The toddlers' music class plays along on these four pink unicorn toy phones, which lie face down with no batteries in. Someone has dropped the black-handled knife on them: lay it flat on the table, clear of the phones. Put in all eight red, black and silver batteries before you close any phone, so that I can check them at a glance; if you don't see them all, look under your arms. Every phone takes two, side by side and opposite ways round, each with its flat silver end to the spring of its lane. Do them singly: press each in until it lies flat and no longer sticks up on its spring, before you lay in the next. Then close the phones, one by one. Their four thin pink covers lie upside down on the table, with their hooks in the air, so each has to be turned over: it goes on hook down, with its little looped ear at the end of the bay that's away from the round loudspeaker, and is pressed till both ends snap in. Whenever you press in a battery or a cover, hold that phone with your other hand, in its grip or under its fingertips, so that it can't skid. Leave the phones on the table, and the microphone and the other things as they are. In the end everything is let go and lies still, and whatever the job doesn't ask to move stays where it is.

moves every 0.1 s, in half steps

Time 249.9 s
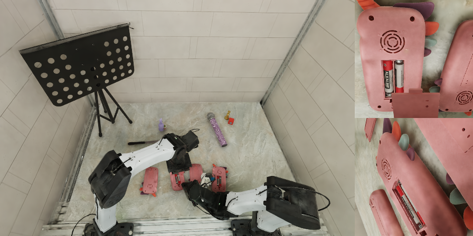C551 R515713327448561560541579455000 L512702337512599501597488521023

R502504506502506503500 L468548468492512535490
R503516505503506501500 L474544477494508523490
R503526505502506499500 L478542479495506518490
R503532505 L476540480496504515490
R501528504 L478538482495502513490
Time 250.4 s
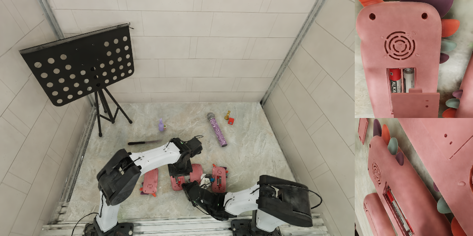C551 R515716327449562560542579455000 L511709336504600500598496518023

R502522503 L477528484496502512490
R506520501502504503500 L477520484495502511490
R507516500 L477514484495502511490
R509516499 L476510483494502512490
R509516499498504497500 L476510483494502512490
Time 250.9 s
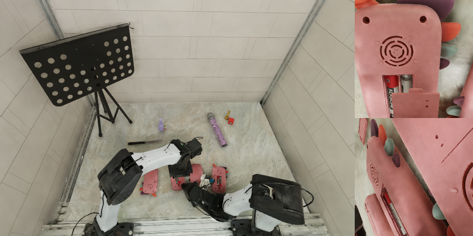C551 R515717328447559562539581456000 L511711336505600501598495517023

R509516499497504495500 L475510481494502512490
R511518498497504495500 L476510483494502512490
R509516499498504494500 L480506485495502511490
R509516499498504494500 L489502491497502507490
R511516498498502494500 L494500495
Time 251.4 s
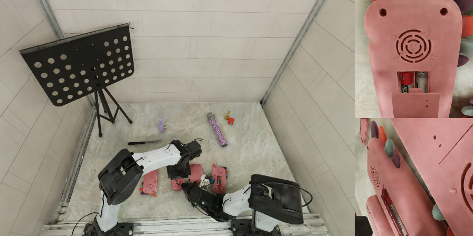C551 R515717328448558562537581455000 L509712334500600499599500517023

R511516498498500494500
R511516498497500492500
R509516496497500492500
R511516495497500492500
R509516496497500492500
R508512497498500494500 L501516497497498499490
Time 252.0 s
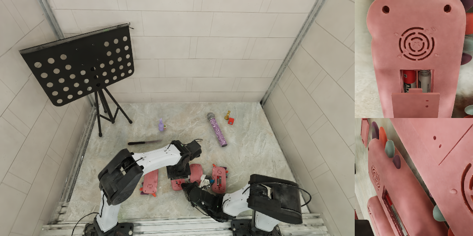C551 R515717328448557563536582455000 L508712334499600498599501516023

R508512497498500494500 L504530495
R508512497498498494500 L505528497
R508512497498498494500 L507516500
R508512497498498494500 L512502504501498494490
R508514494497498492500 L513496505502498492490
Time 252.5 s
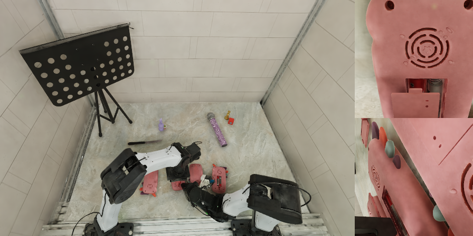C551 R515717328448557563536582456000 L507716333497600496599503516023

R508514494497498492500 L512506504501498494490
R508514494497498492500 L511514502501498494490
R508512497497498495500 L508514502
R508512497498498494500 L507512500
R507512495498498494500 L506506501
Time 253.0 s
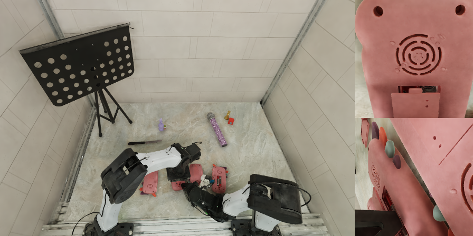C551 R515717328448557563536582456000 L508717333499600498599501516023

R508512494498498494500 L504504499
R508514494497498492500 L503504498
R509514496497498492500 L503504501
R509514496497498492500
R508512497497498495500
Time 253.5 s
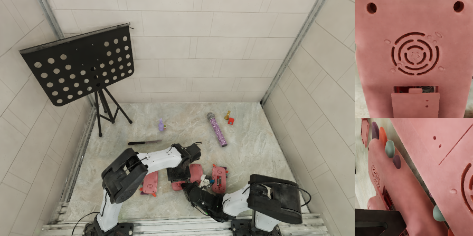C551 R515717328448557563536582456000 L509718333500600497599501517023

R507512495497498495500
R507512495498498494500
R507512495498498494500 L498500501500498500518
R507512495498498494500 L498500501500498500518
R507512495497498495500 L500500500500498500516
R507512495497498495500 L509500503
R507512495498498494500 L512500504501500494500
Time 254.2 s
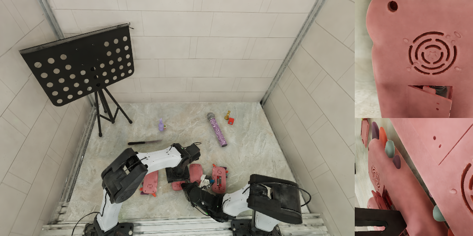C551 R515717328448557563536582456000 L507718333497600496598504518040

R507512495498498494500 L512500504501502494500
R507512495497498495500 L512478504501502494500
R507512495497498495500 L512456504501502494500
R505512494497498495500 L512452514504502495500
R505512494498498494500 L509452523504502495500
R507512495498498494500 L503462518505502497467
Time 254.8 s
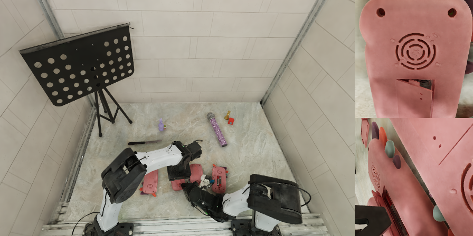C551 R515717328448557563536582456000 L509715334499600497598502518032

R507512495497498495500 L498472511503502498467
R508512497497498495500 L496478505502502499484
R507512495497498495500 L499478506
R507512495498498494500 L499478506
R507512495498498494500 L500478507
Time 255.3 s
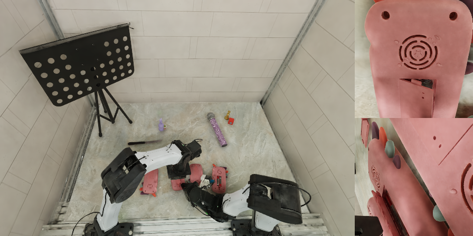C551 R515717328448557563536582456000 L508714335498600496598502519005

R507512495497498495500 L502492506
R507512495497498495500 L502508506
R507512495498498494500 L502510503
R507512495498498494500 L502510503
R507512495497498495500 L500508500
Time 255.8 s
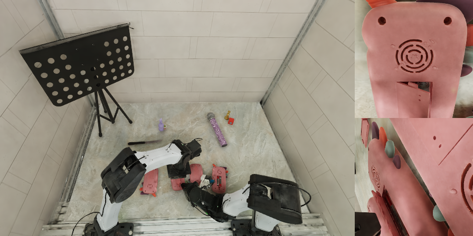C551 R515717328448557563536582456000 L509714335499600497598501518005

R507512495497498495500 L498508501
R507512495498498494500 L497514499
R505512494498498494500 L497518499
R505512494497498495500 L497520499
R507512495497498495500 L501522502
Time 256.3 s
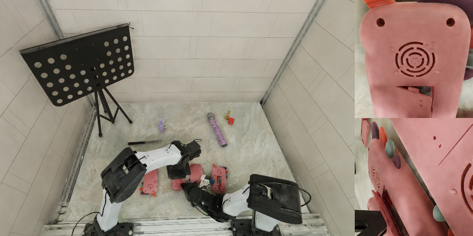C551 R515717328448557563536582456000 L509715335500600498598501518005

R508512497498498494500 L500518500
R507512495498498494500 L498516501
R507512495497498495500 L495524496498502504500
R507512495497498495500 L490534492496502505500
R507512495497498495500 L485542489494502509500
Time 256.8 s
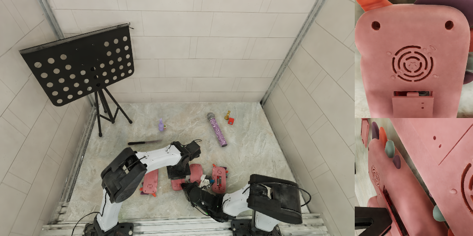C551 R515717328448557563536582456000 L509717335501600498598500517005

R507512495498498494500 L484548487492500510500
R507512495498498494500 L479554483489500512500
R507512495497498495500 L478556482490500514500
R507512495497498495500 L478556482490500514500
R507512495498498494500 L476556480490500514500
R507512495498498494500 L475554481490500514500
R505512494497498495500 L475554481489500515500
R507512495497498495500 L475554481489500515500
R507512495498498494500 L475554481490500514500
R507512495498498494500 L476554480490500514500
R507512495497498495500 L476554480490500514500
R503504498498498497500 L488508489495500506500
R499498498500498500500 L500460500500500500500
R487476502502500511500 L500460500
